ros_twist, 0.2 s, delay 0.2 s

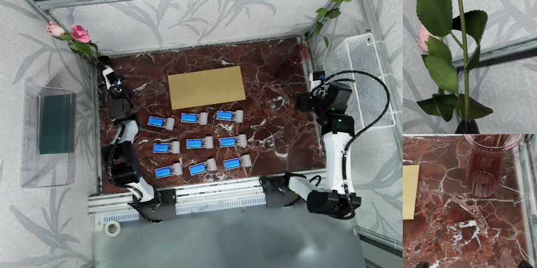R 360 -370 246, 66 1 -75, 0 -100 -1, 75. L 539 407 312, 85 37 38, 48 -85 -23, 3. Camera 108 72 1103, 16 -2 -99, -11 -99 0

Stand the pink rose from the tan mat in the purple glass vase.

right_twist: {linear: {x: 0.000, y: 0.000, z: 0.000}, angular: {x: 0.00, y: 0.00, z: 0.00}}
right_gripper: {position: 0.075}
left_twist: {linear: {x: 0.002, y: -0.003, z: -0.016}, angular: {x: 0.01, y: 0.04, z: 0.01}}
left_gripper: {position: 0.000}
